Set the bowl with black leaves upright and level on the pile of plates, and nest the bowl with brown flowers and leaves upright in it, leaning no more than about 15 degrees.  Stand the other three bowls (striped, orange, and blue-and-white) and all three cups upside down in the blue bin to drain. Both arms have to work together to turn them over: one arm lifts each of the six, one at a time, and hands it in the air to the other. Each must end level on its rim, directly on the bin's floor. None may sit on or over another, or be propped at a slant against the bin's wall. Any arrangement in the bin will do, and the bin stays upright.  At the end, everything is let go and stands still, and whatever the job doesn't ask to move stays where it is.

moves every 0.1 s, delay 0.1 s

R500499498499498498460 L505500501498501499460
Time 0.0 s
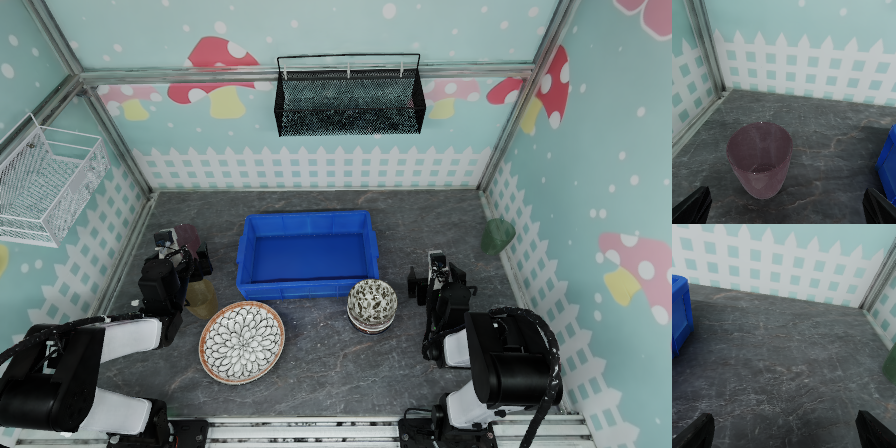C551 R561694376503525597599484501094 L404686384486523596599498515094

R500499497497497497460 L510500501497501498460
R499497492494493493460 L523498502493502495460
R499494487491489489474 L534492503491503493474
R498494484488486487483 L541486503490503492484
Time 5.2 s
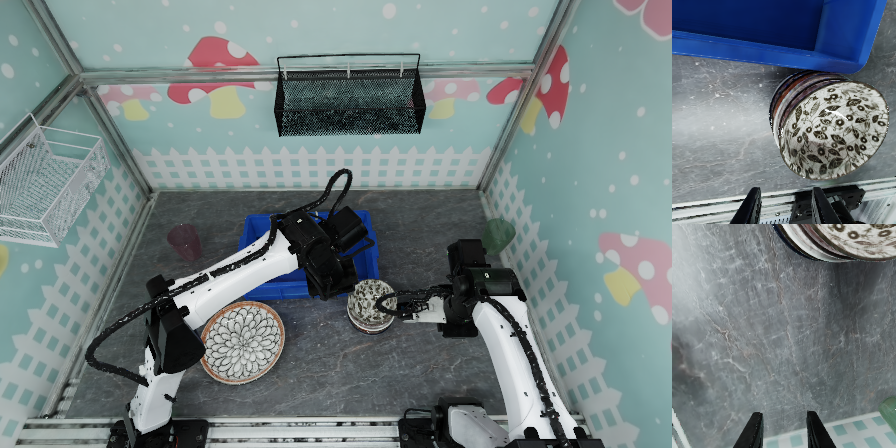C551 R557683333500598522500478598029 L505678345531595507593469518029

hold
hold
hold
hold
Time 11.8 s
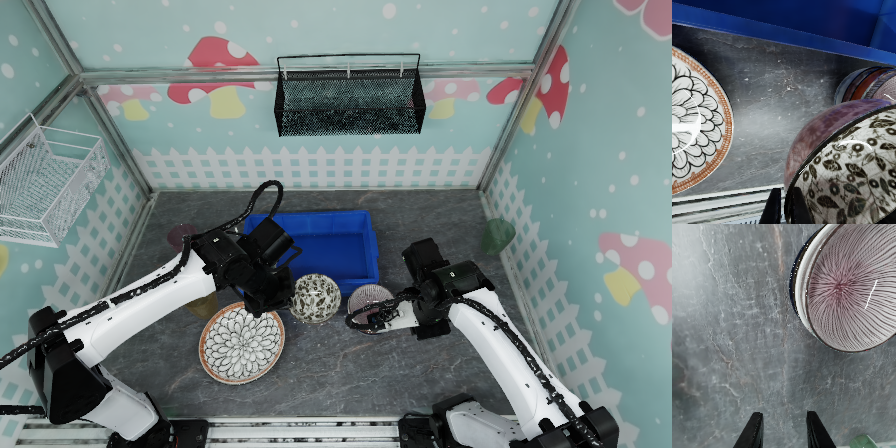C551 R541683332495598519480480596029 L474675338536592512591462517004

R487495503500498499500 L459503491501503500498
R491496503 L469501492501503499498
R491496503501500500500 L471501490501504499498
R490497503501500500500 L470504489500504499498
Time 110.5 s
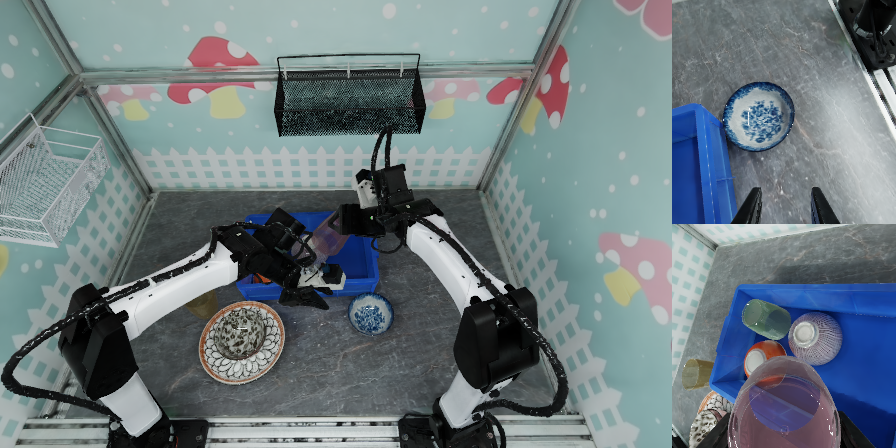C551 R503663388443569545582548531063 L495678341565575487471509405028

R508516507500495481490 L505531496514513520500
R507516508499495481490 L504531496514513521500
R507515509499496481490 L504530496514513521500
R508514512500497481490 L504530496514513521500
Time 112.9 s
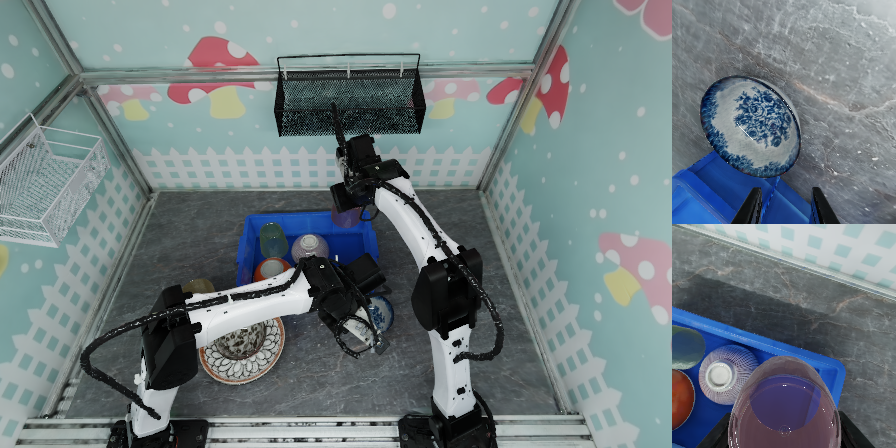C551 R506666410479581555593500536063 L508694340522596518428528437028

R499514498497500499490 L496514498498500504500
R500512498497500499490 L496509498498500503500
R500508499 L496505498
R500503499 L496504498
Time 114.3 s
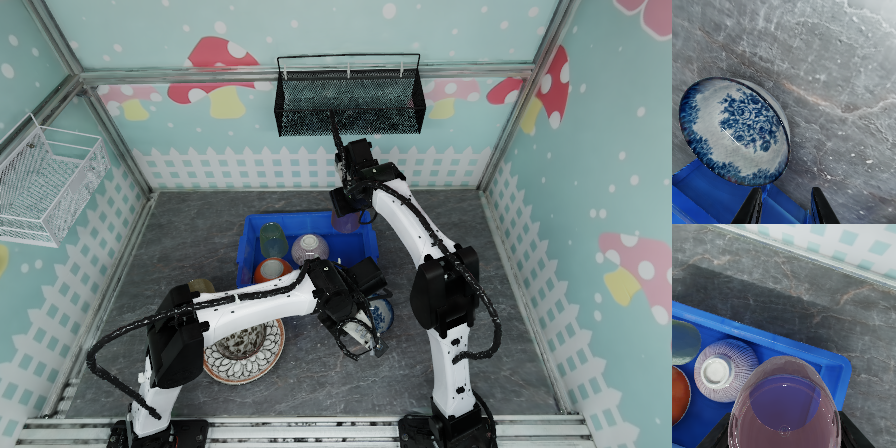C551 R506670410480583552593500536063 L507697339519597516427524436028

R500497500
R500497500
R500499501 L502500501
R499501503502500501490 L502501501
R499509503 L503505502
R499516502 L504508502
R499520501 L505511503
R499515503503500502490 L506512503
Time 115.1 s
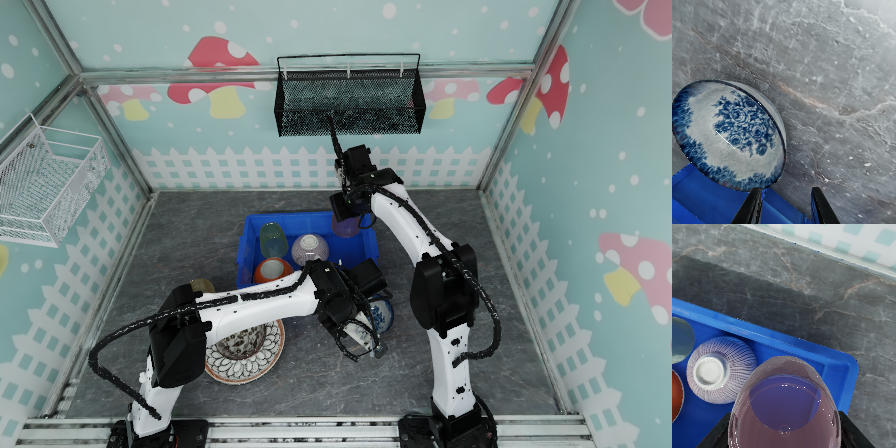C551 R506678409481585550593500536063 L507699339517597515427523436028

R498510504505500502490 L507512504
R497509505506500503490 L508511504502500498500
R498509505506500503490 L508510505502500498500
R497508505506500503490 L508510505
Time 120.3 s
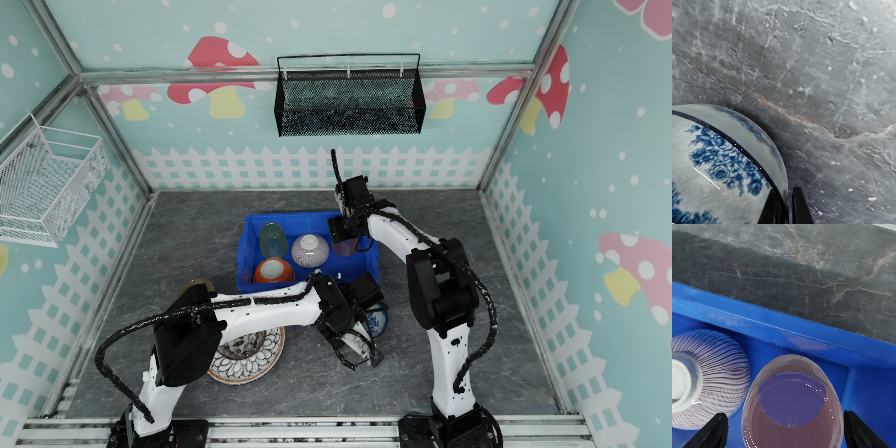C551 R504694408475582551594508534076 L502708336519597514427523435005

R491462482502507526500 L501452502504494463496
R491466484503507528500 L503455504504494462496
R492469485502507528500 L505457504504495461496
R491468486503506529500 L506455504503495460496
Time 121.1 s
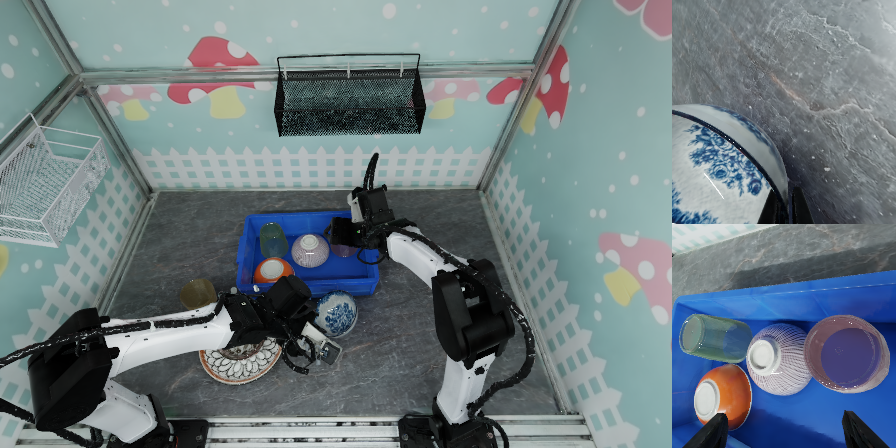C551 R501684395446567552583553517076 L490698333561578517456551426005

R492460479502502530500 L505446507501499459496
R493461477502501530500 L503445507501500459496
R493461473502500530500 L502443508501500459496
R493461471501499530500 L501441508501500459496
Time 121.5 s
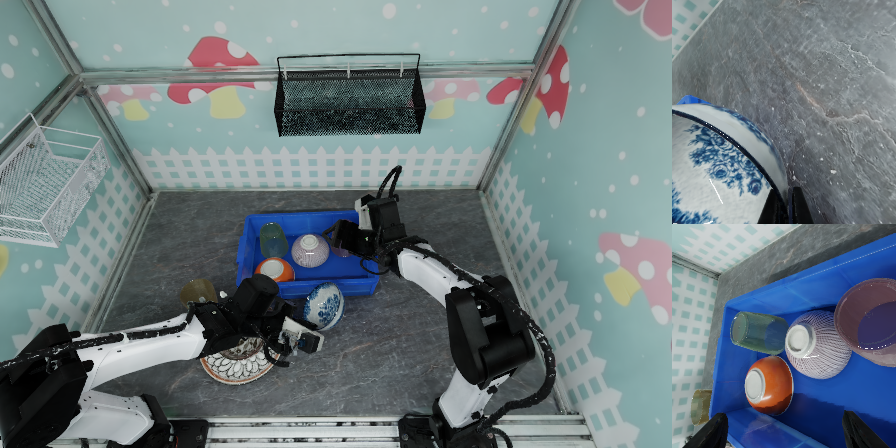C551 R500679387433554551567574511076 L485695335577561518476554419005

R494461469501498530500 L500440508501501459496
R495460468501497530500 L498439508501501460496
R497461464501496529500 L496438508501501461496
R498462462500496529500 L494437507501501461496
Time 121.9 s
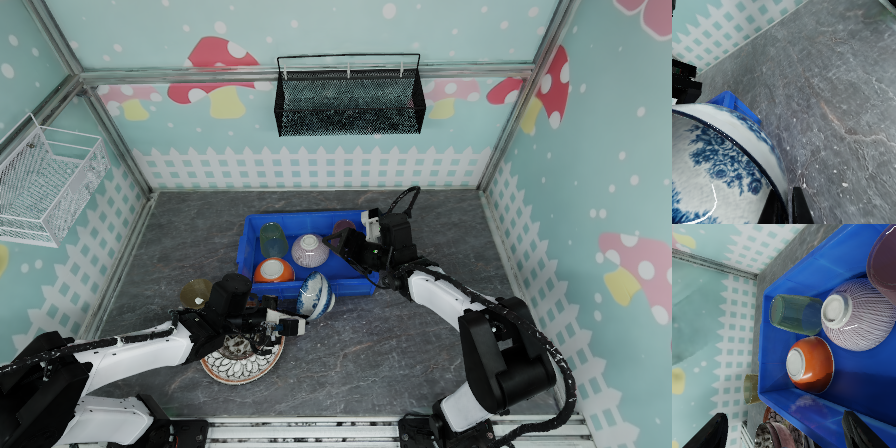C551 R498675376421538548545589505076 L482690338589541520497549413005

R498463459500495528500 L492438507502501462496
R499465460501494526500 L492442506502501465496
R499468469502495521500 L494450502504502472496
R498471473503495518500 L494452500505502475496
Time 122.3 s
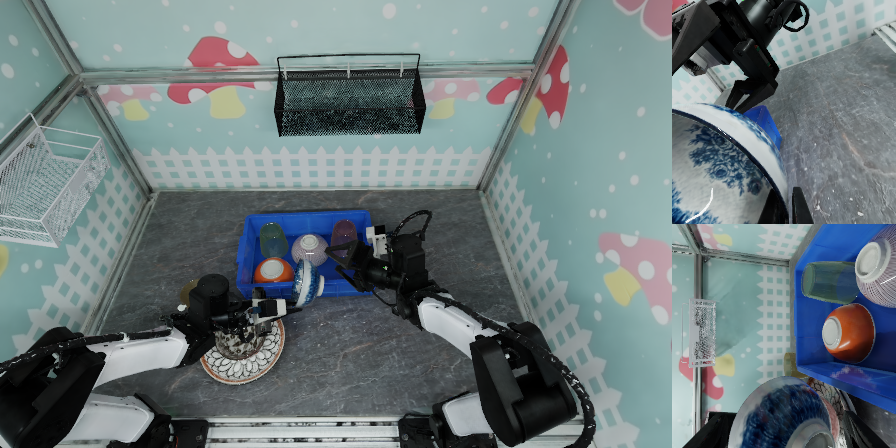C551 R498670365412521543523597498076 L479683342595519523514539409005

R497474476504495516500 L494455498507502478496
R497478476504496514500 L493460499507502480496
R497480478504496512500 L492464498507501483496
R497480480505496510500 L493466497508501484496
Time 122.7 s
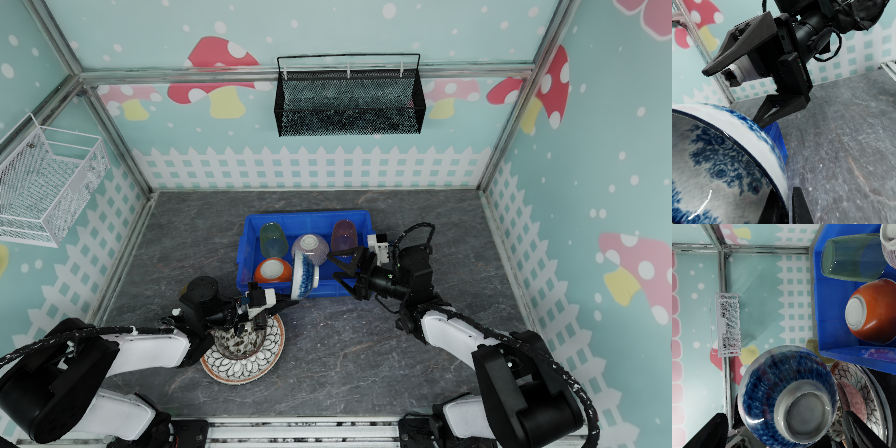C551 R498668360410512541511599495076 L478678344597508524520532407005

R498481484506497507500 L494468495510501487496
R497484486506498506500 L494470495510501488496
R495486487506498506500 L494472495510501489496
R493488487505498506500 L493473495510501490496
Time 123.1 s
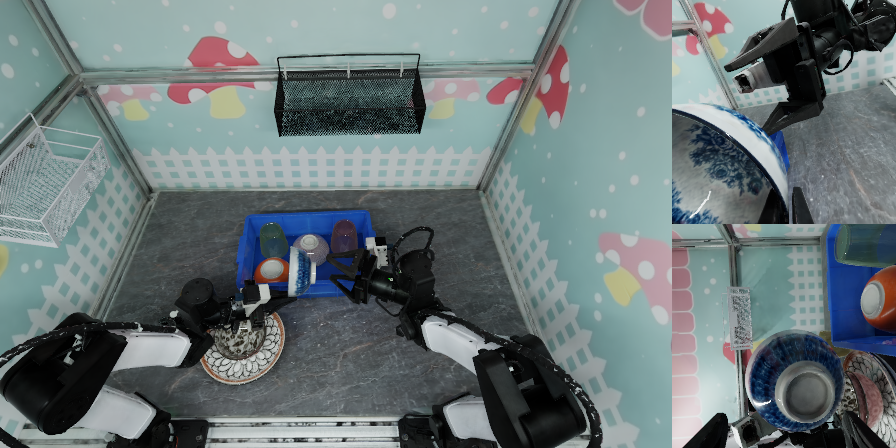C551 R497665357408507538505600495076 L477676344597502524523529407005

R493489488505498505500 L493475496509500490496
R495491491504499504500 L493476495509500491496
R498494494504500503500 L495477494510501492496
R500495495504501502500 L495478494510501493496
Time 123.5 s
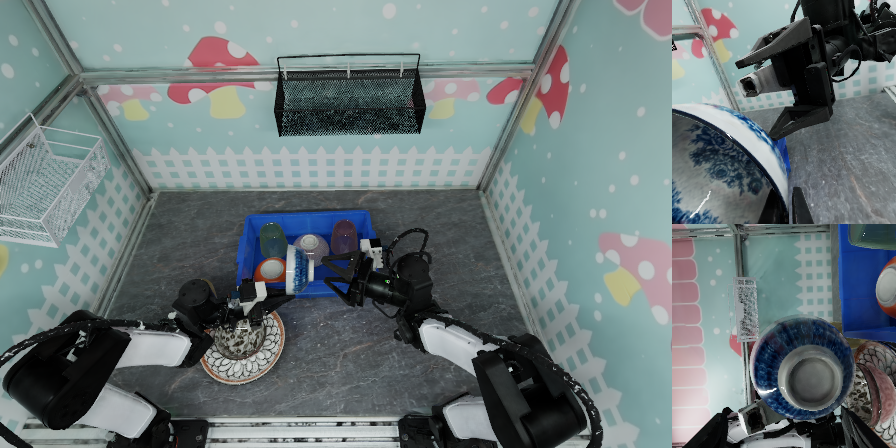C551 R494664355407504536502600495076 L477675344597499524524527407005

R501496496505501502500 L496478494511501493496
R501497496505501502500 L496479495511500493496
R501497496505501501500 L496480495511500494496
R501497498504501501500 L497482496510500495496
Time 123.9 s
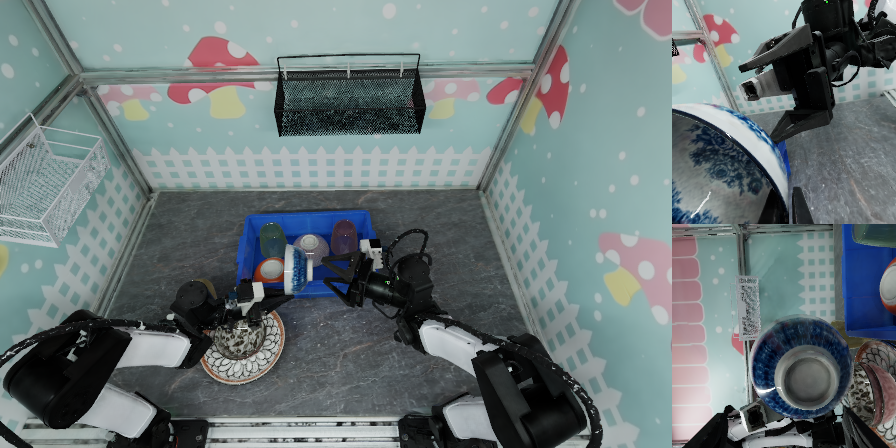C551 R494664354407503535501600496076 L476673343597496524524528407005

R501496499503501501500 L498484498508500496496
R501497500503502501500 L499487498507500497496
R501498500 L499490499505500498496
L499493500503500498496
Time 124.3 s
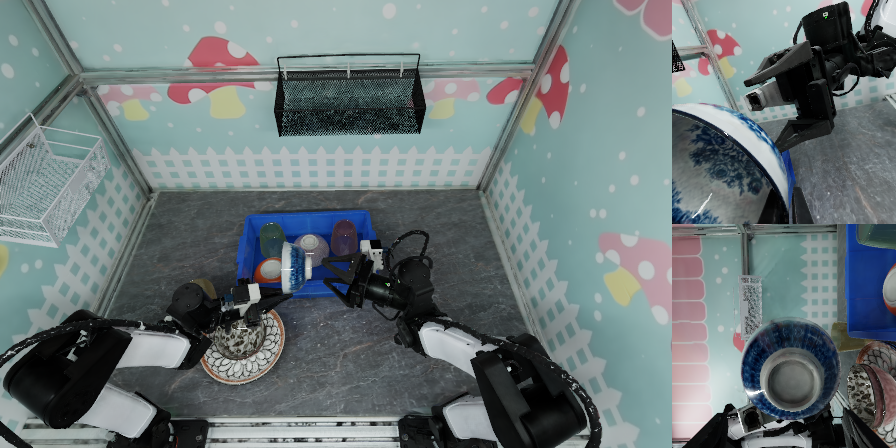C551 R494663354407501537500600498076 L476671343597492523524533409005

L500496500
L500497500
hold
hold
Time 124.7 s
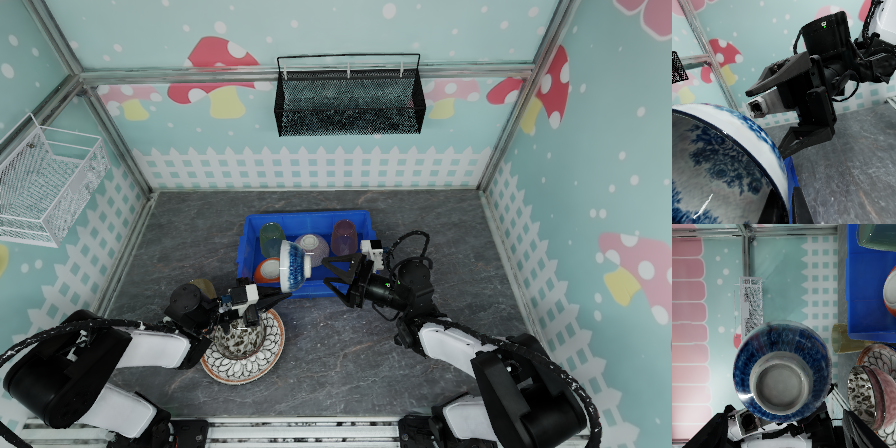C551 R494663354407501537500600498076 L476669343597491523524535409005

hold
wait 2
R496500502
R493499504500501499500
R488498505
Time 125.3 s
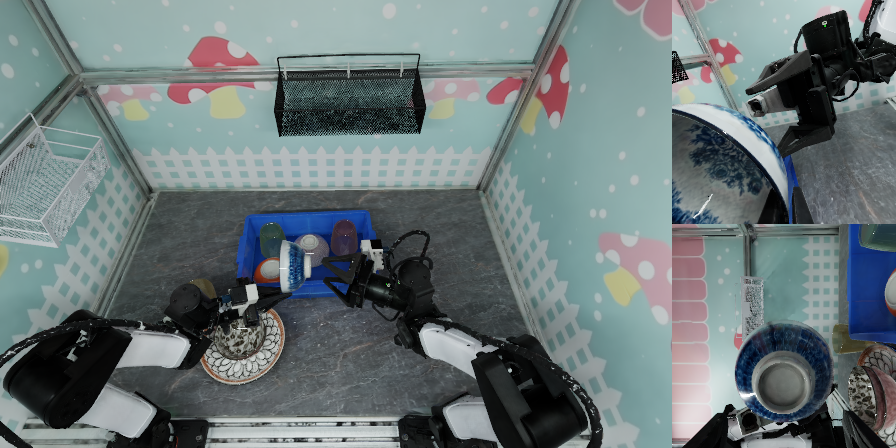C551 R494663354407501537500600499076 L476669343597491523524534409005

R485498507
R485498510
R487499511
R489500510
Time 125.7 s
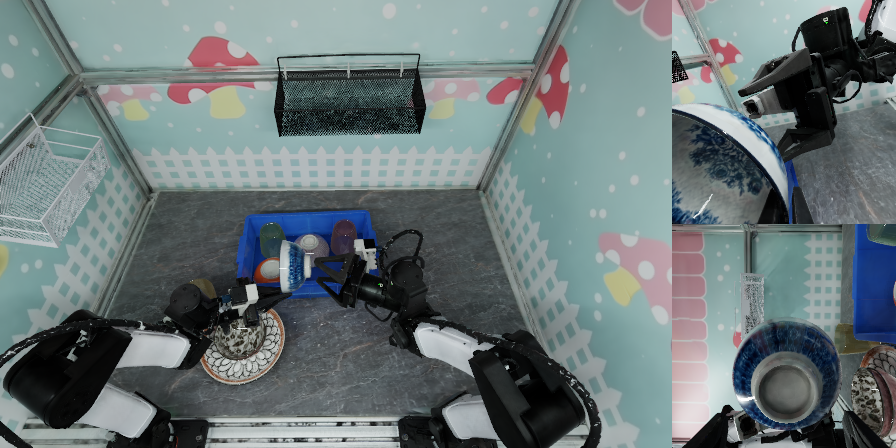C551 R490662354407500537500600500076 L476669343597491523524534409005

R492499508
R491500508498500499500
R490501509
R489502509
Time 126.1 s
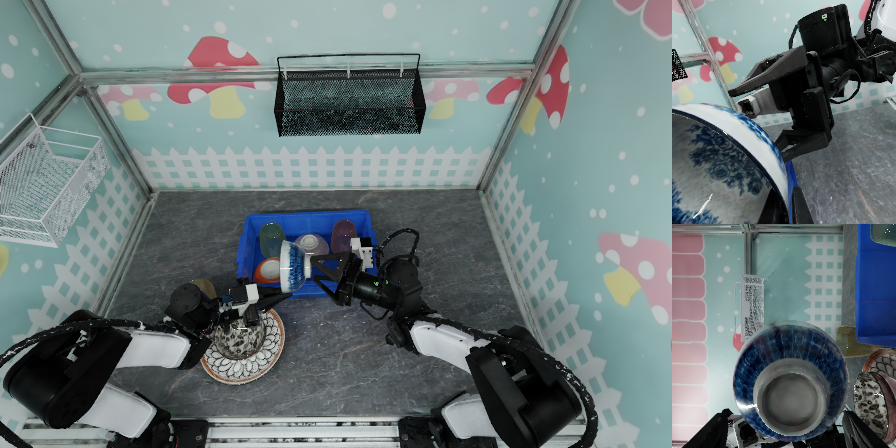C551 R488661355407500537500600501076 L476670343597491523524534409005

R492502507
R495501506
R496500506
R496500506
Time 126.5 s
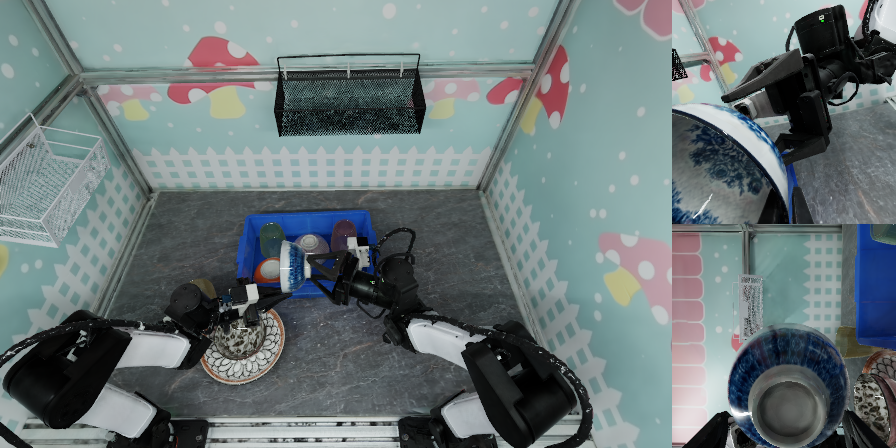C551 R487662355407501537501600500076 L476670343597491523524534409005

R496500506
R497501504
R498502502
R499502501
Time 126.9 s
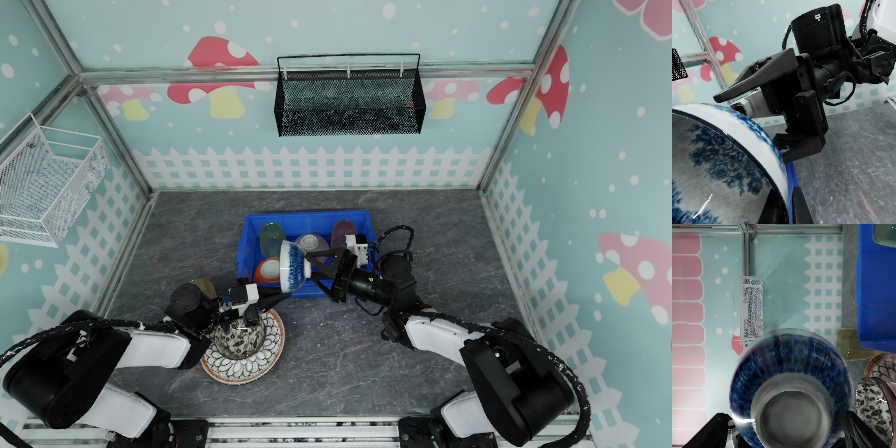C551 R486662357407501537501600499076 L476670343597491523525534409005

hold
hold
hold
R500499500500500501460
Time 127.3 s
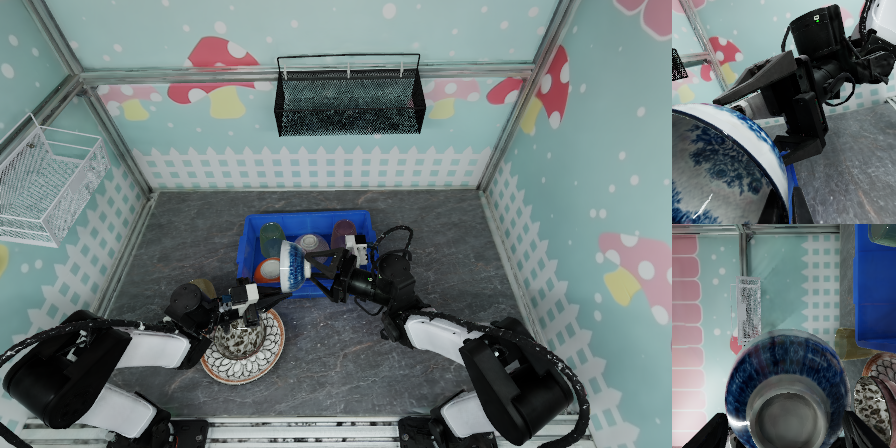C551 R486662357407502537502600499076 L476670343597491523525534409005

R500499500500500501460
R500499500500500501460
R501498500501500501460
R501498500501500501460
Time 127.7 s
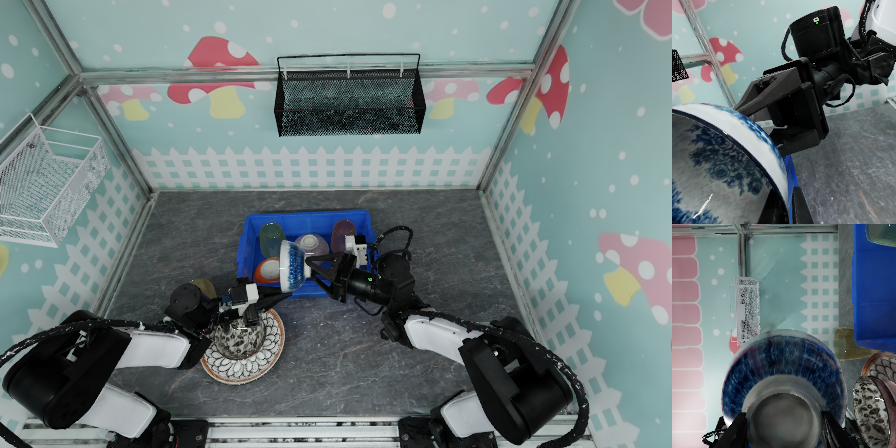C551 R486663357407502537502600498047 L476669343597491523525534409005

R501498500501500501460
R501498500
R501498499
R501498499
R501498499
R501498499
R501498499
R500498499
R500498499
R501498499
R501498499
R500498499
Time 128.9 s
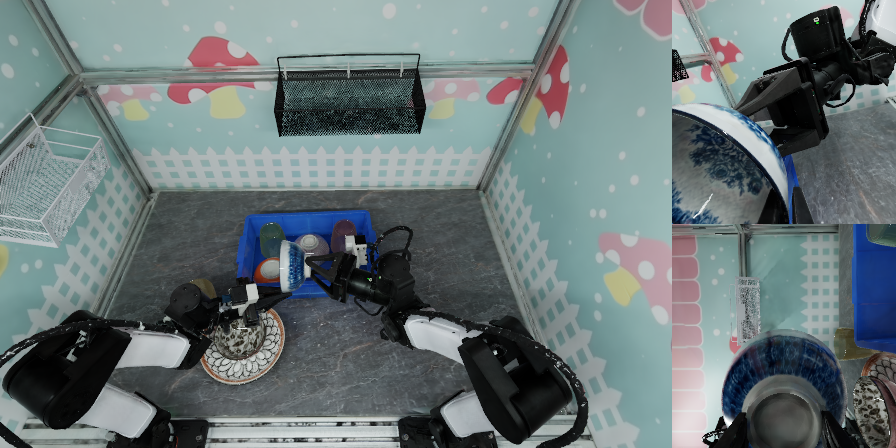C551 R486663357407502537502600498047 L476669343597491523525534409005

hold
hold
L500501500500500500524
L500500500500500500524
L500501500499500500518
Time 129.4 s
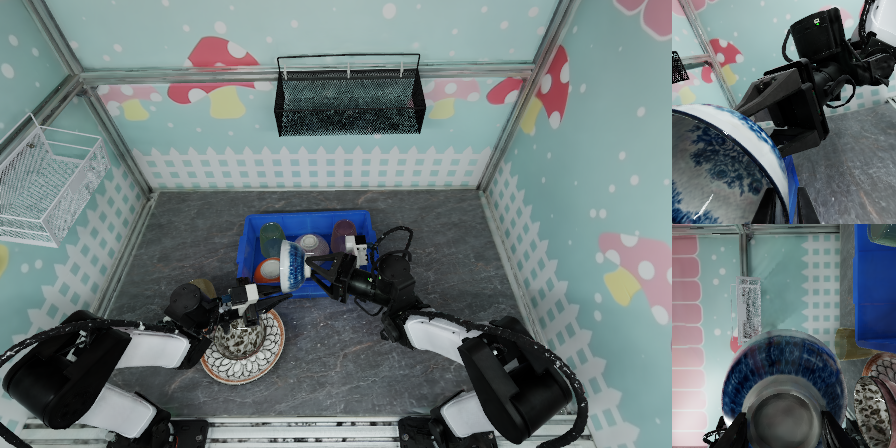C551 R486662357407501537501600499047 L476669343597490523525535410027

L500503500
L500504500
L500504500
R507501501500500499490 L492505499
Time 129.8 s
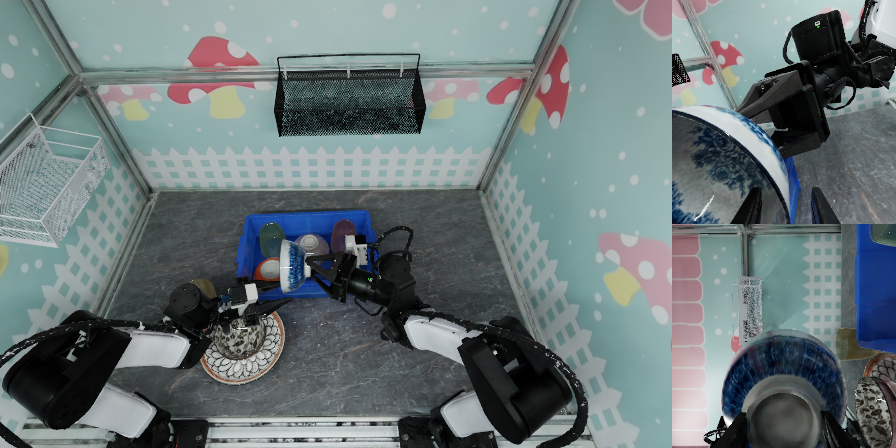C551 R486662357407501537501600499047 L476668343597490523525535410028

R514501502500499498490 L485506497498499502500
R519503505501498492490 L475509497498499506500
R522504509503498486490 L469514495496499510500
R516505509504496481490 L474521498493500515500
R509503510505494479490 L481530499490501518500
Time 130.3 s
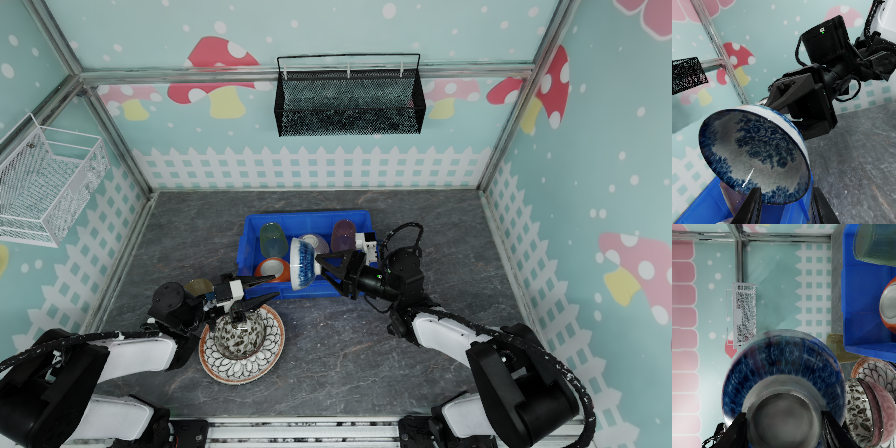C551 R492663360408508539509600501047 L466665345595492529530540413028

R505505510504492477490 L487535500487501520500
R505510508503492476490 L488534503487501520500
R507513507502492475490 L486532503487500521500
R508518506501492474490 L484534503486500521500
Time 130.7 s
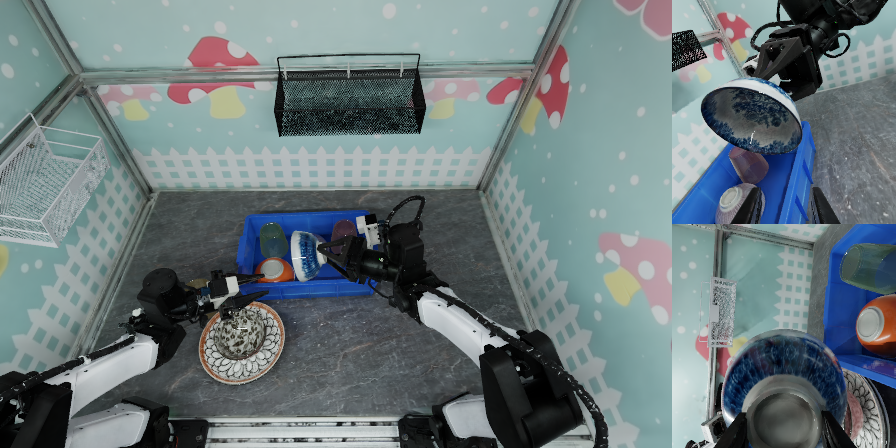C551 R493660365410523536529595510047 L461669348594509532526540412028

R508521506500493473490 L482535501486500522500
R509523506499493473490 L480535499485500523500
R511522506499494473490 L476535497485499525500
R512520506500494473490 L473535495485498527500
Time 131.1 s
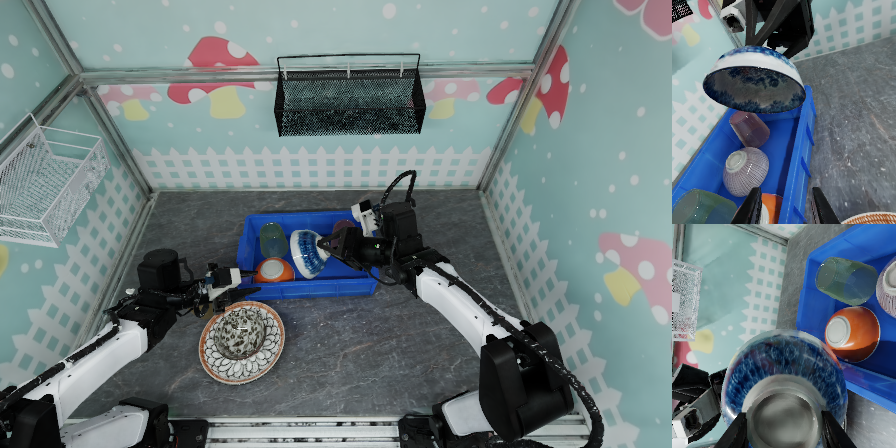C551 R494662370416542533549585517047 L455672351589530535522538410028

R514519505500494473490 L471536493484498528500
R514518503500493473490 L470538491483499529500
R514517502499493473490 L468537489482499529500
R514517501499493473490 L467534487482499529500
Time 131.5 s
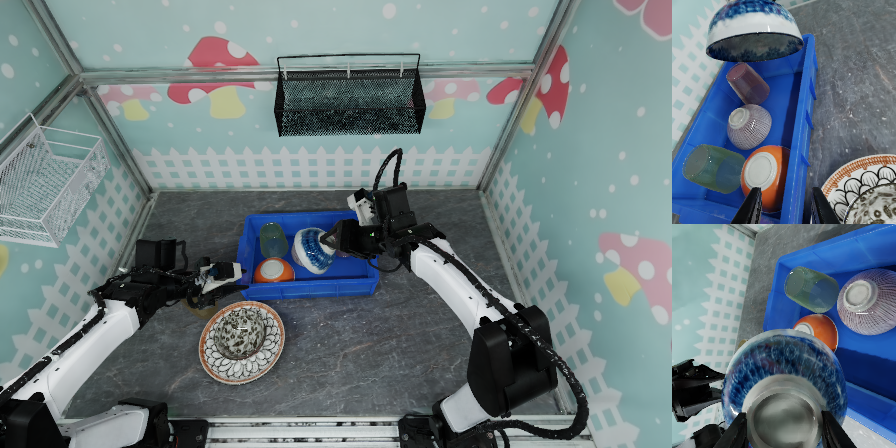C551 R497663375427559534567570524047 L446677354575555536517536408028

R514517501499493473490 L466531485482499528500
R513516499499493473490 L465529484482500528500
R512515498499493473490 L464527482482500528500
R513515498498493473490 L464524481482500528500
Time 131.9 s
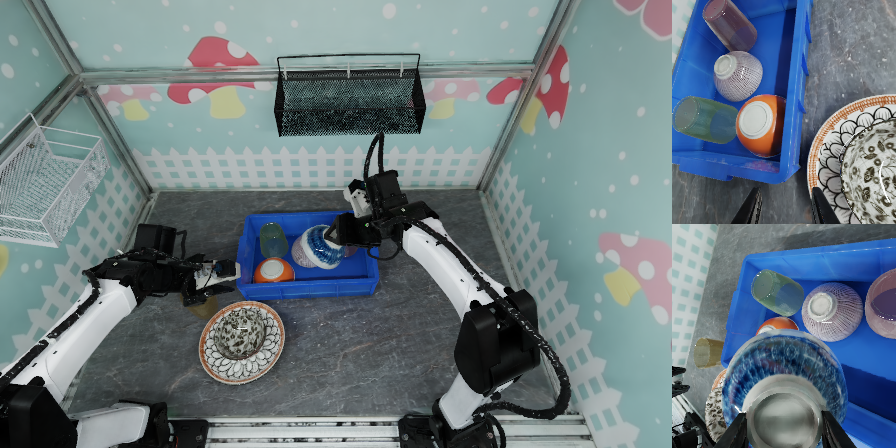C551 R499665380441573535581551530047 L436681354556576532511531406028

R515514499498493473490 L464521480481500528500
R516514499498493473490 L463520479481500528500
R517515498498493473490 L463519478481500528500
R517514497498494474490 L465517476481500526500
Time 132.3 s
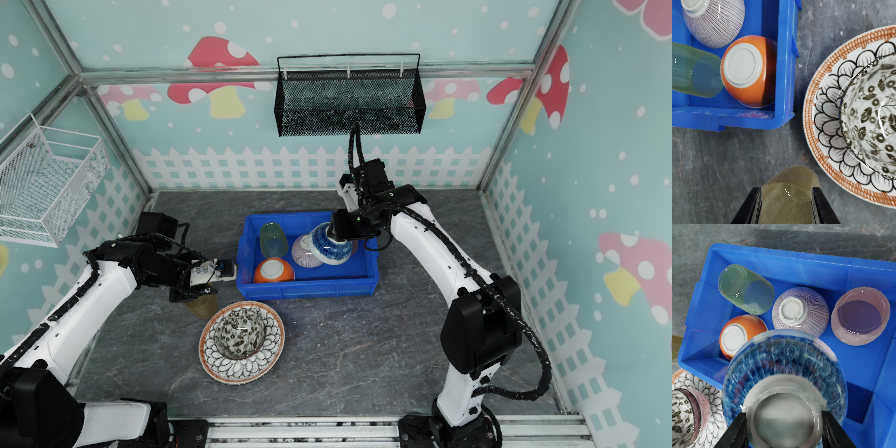C551 R501667384458583536589529536047 L425683354533591525507524403028

R514513494497495479490 L473515478483501520500
R514514493496496481490 L477514479484502517500
R513514493496496483490 L481515479485502515500
R512514493496496484490 L483514480486502514500
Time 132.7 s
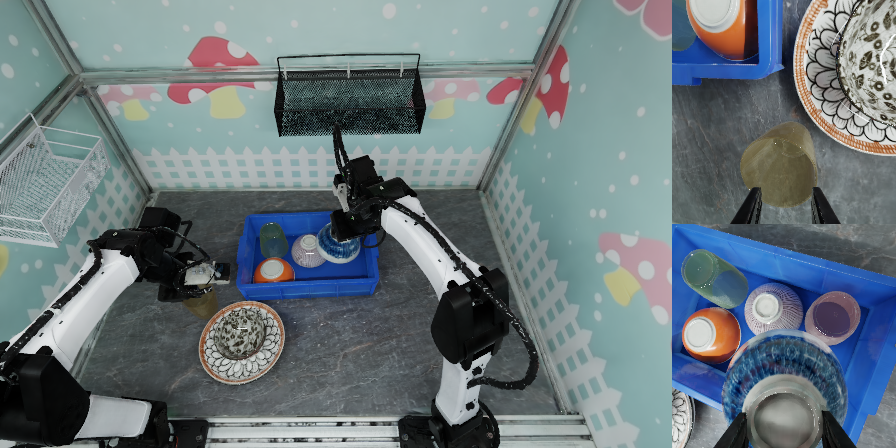C551 R503669386471588538591513540047 L417685352515597518505517402028

R510513493496496486490 L486513481487502512500
R508510491495497489490 L490510483488502508500
R507510491495498491490 L492510484489502506500
R507511491495498492490 L494511485489503505500
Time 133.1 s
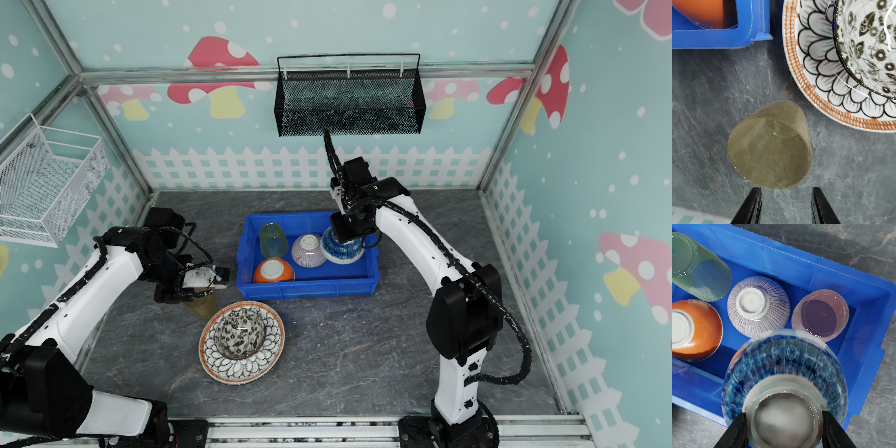C551 R504671387478590538591505542047 L414686351505599514504514401028

R506513491494498493490 L494513484489503505500
R506516491494498493490 L495514484489503505500
R505516490494498493490 L496512484490502504500
R504514490494498494490 L498511484490502502500
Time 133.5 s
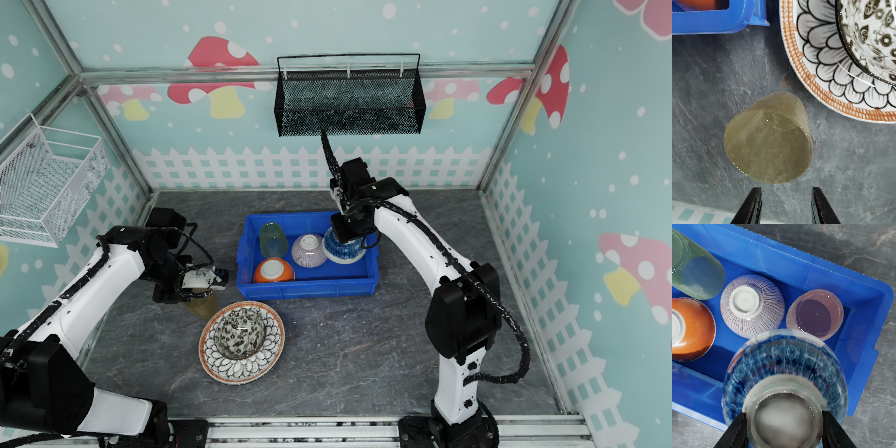C551 R505672387480590539590501543047 L412687351501599513504513401028

R504513489494498495490 L500511484490502501500
R504513489493499496490 L500511484490502501500
R504513489493499496490 L500511484490502501500
R504513490493499496490 L501511484490502501500
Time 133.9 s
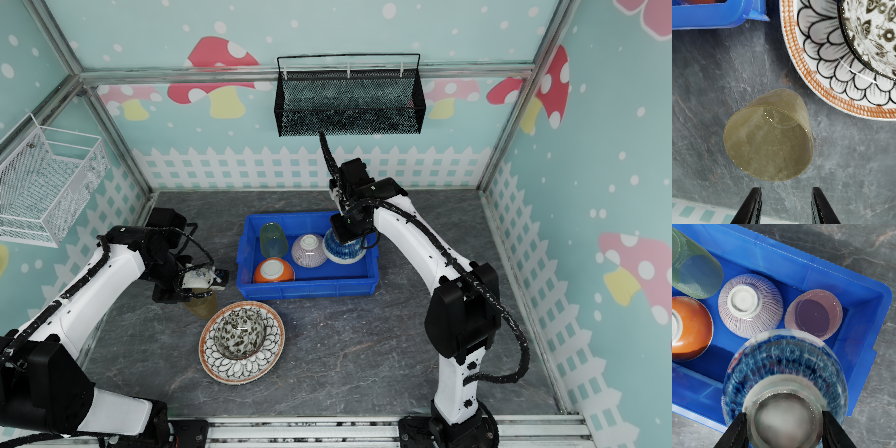C551 R505673387481590539590501543047 L412687351500599512503512401028

R504512490494499496490 L501509485491502500500
R504509490495499497490 L501507487493502500500
R503504492496499498490 L500504491495501500500
R502502494 L500503494497501500500
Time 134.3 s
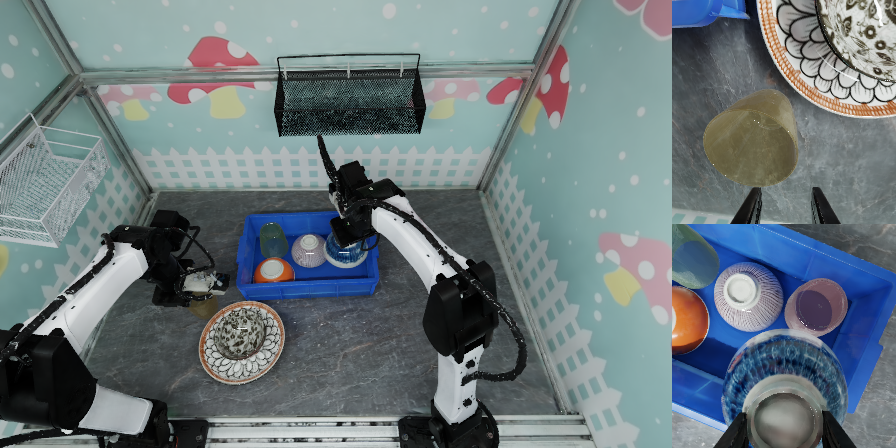C551 R506675385483592535590500544047 L412689348499600506502506400028

R501500497 L501503496
L501502498
R499498501
R499498501
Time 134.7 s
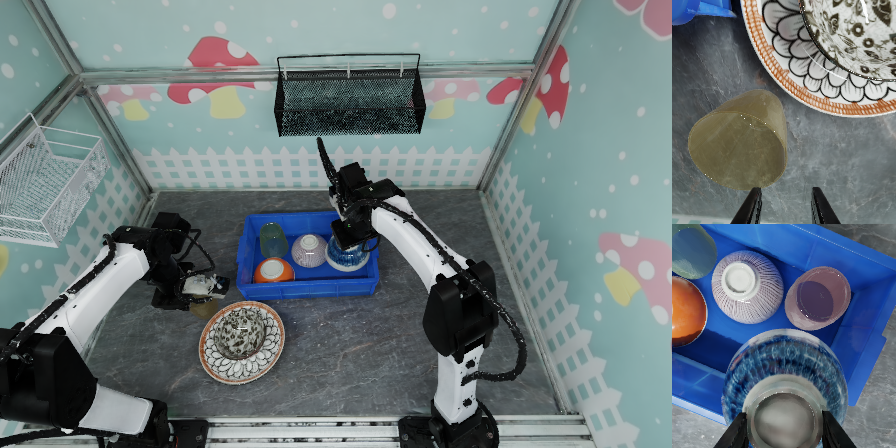C551 R506676384484593533590500544047 L412690347499600504501504400028

R499498501 L501499501
R499498501 L501499501
R499498502 L501499501
R499498502
R500498502
R500498502
R500498502
R498500504502501500490 L500500503
R497503506503501501490 L500502504502499499500
R495512506 L500506504
R494521506 L500511504
R495531504 L499513504
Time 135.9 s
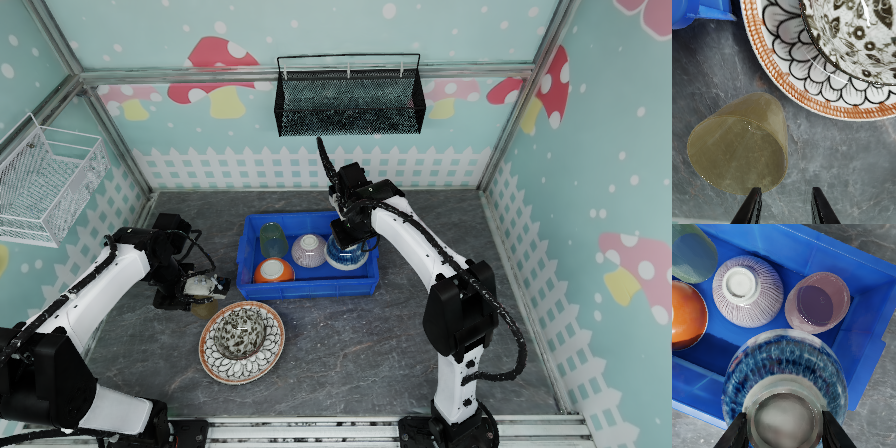C551 R506678385483592534590500544047 L412691347500600504501504400028

R496533504 L499514505
R496533505 L499514506
R497533506 L499515506
R497533504 L499515507
